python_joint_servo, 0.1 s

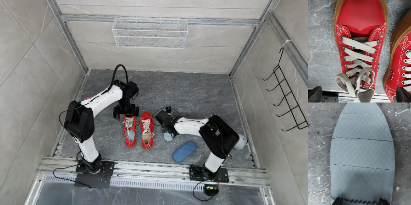R joints 49 98 47 -19 21 38, 270 -91 19, 49 0 -87, 9 -99 5, 41. L joints -28 102 81 -77 5 -35, 256 153 115, -16 -2 -99, 13 -99 0, 93. Camera -174 -27 938, 56 3 -83, 6 -100 0
right.servo_j([0.847, 1.706, 0.814, -0.328, 0.371, 0.669])
right.gripper.move(0.041)
left.servo_j([-0.490, 1.780, 1.420, -1.344, 0.087, -0.610])
left.gripper.move(0.093)

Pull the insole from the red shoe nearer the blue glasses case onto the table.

right.servo_j([0.846, 1.704, 0.814, -0.333, 0.372, 0.667])
right.gripper.move(0.000)
left.servo_j([-0.487, 1.784, 1.417, -1.336, 0.087, -0.612])
